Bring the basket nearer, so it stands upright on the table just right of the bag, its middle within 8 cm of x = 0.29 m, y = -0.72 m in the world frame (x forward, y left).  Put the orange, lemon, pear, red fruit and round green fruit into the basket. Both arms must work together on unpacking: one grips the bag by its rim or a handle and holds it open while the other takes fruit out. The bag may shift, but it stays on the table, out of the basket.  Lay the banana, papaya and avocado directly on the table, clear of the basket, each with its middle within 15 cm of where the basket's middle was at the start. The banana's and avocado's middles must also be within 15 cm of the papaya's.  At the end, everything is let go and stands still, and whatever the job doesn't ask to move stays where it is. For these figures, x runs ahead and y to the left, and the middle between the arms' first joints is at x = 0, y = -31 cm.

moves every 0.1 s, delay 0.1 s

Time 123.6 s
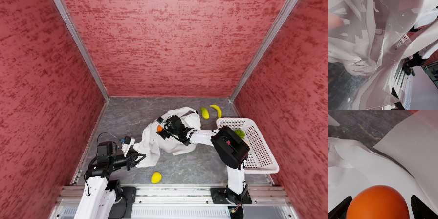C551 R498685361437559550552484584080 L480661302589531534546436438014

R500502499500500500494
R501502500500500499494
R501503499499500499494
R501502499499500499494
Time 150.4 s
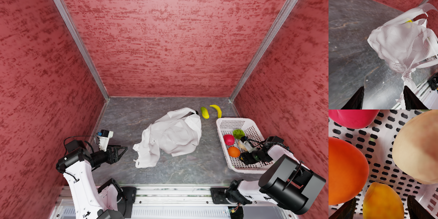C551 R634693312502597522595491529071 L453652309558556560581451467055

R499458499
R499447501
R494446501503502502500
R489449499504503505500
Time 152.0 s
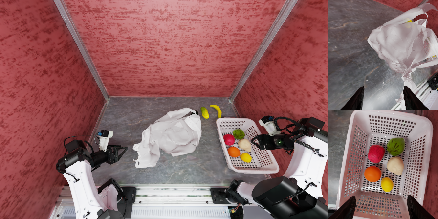C551 R629645317496590543599498514071 L453652309558556560581451467055

R494491500
R495491501
R496492502
R497494501
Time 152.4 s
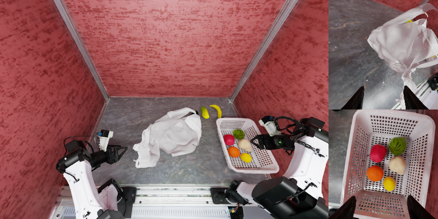C551 R628644317495590542599500512071 L453652309558556560581451467055

R498496501
R499498500
hold
hold
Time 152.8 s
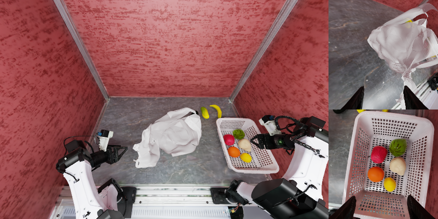C551 R627643317495590544599500512071 L453652309558556560581451467055

hold
hold
hold
hold
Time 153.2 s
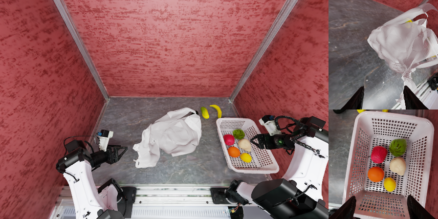C551 R627643317495590544599499512071 L453652309558556560581451467055

hold
hold
hold
hold
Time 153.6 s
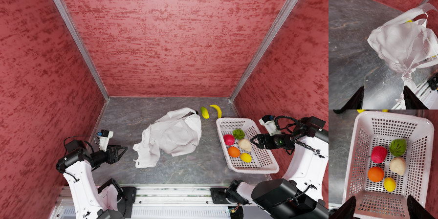C551 R627643317495590544599499512071 L453652309558556560581451467055

hold
hold
hold
hold
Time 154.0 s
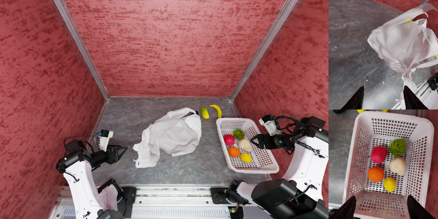C551 R627643317495590544599499512071 L453652309558556560581451467055

done
